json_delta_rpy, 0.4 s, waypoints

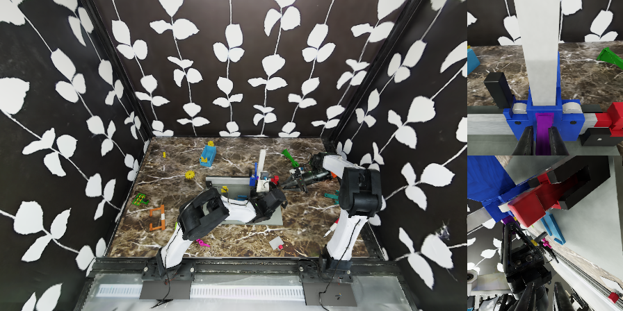R 318 -177 124, -11 88 -46, -46 -46 -76, 15. L 347 -65 108, 95 1 -32, 0 -100 -2, 14. Camera -124 59 883, 63 0 -77, 1 -100 1

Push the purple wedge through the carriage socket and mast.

{"right": {"position": {"x": 0.1, "y": 0.0, "z": -0.1}, "rotation": {"roll": 0.0, "pitch": 0.0, "yaw": 0.1}, "grip": 0.15}, "left": {"position": {"x": -2.0, "y": -2.0, "z": -0.1}, "grip": 0.41}}
